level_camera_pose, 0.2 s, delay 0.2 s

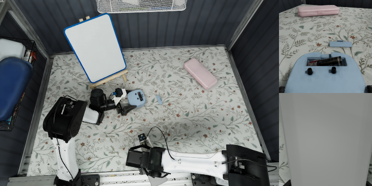R 32 806 65, -5 99 13, 92 -1 39, 73. L -60 799 366, 93 18 32, 33 -1 -94, 87. Camera 836, -2 89 45, 100 2 0
R508701266495599513592499539073 L485700341593518532533499406087

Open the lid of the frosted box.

R510699270473596501587524544068 L485700340593519531532498405077
